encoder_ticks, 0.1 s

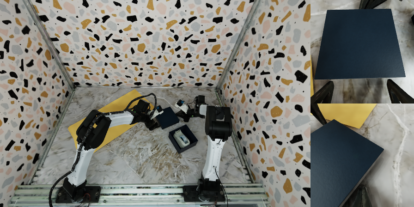R joints -6 128 80 -19 -50 -59, 476 -221 15, 33 73 -59, 91 -42 -2, 0. L joints -37 129 87 -8 19 22, 416 -74 24, 29 -63 -72, -91 -42 0, 83. Camera -145 -44 875, 64 -3 -77, -1 -100 2
1983,3508,2964,1837,1480,1380,0,1631,3521,3041,1959,2260,2294,83

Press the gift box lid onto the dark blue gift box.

1985,3509,2971,1834,1477,1378,0,1630,3529,3043,1960,2257,2289,83
